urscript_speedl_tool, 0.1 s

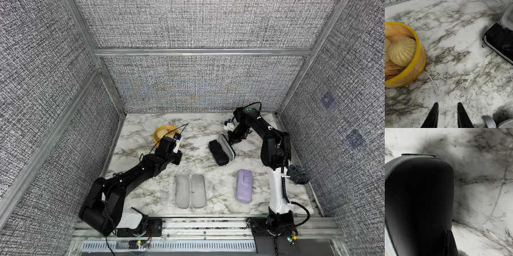R 218 827 550, -34 93 -11, 87 36 34, 0. L -85 779 465, 29 71 64, 91 0 -41, 23. Camera 905, 0 77 63, 100 1 0

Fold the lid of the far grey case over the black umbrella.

speedl(in_tool([0.004, -0.106, 0.027, -0.41, 0.04, 0.03]), a=5) # right
rq_move(255) # right
speedl(in_tool([0.000, 0.000, 0.000, 0.00, 0.00, 0.00]), a=5) # left
rq_move(196) # left
